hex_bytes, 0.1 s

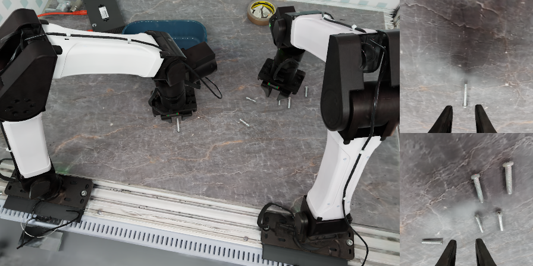R 194 692 432, 1 100 -2, 88 -2 -47, 22. L -67 685 358, -1 100 -1, 99 1 15, 29. Camera 728, -1 91 42, 100 1 0

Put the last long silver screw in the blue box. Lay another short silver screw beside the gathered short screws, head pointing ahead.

7AF7AF8047FD7F9A2BB12800800800800800800B56
